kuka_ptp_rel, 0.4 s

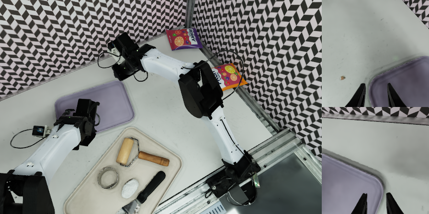R joints 15 133 113 -34 -10 7, 566 -114 79, 51 31 -80, 26 -94 -20, 27. L joints -33 117 83 -46 -49 -95, 412 188 73, 49 58 -65, 85 -48 22, 32. Camera -3 -5 804, 42 -23 -88, -48 -87 -1

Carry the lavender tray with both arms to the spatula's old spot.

R: PTP_REL {A1 0.05, A2 1.15, A3 -3.58, A4 4.88, A5 0.02, A6 0.41}
R: GRIP(28.8)
L: PTP_REL {A1 -0.03, A2 2.16, A3 -2.61, A4 5.03, A5 0.21, A6 -0.13}
L: GRIP(31.7)
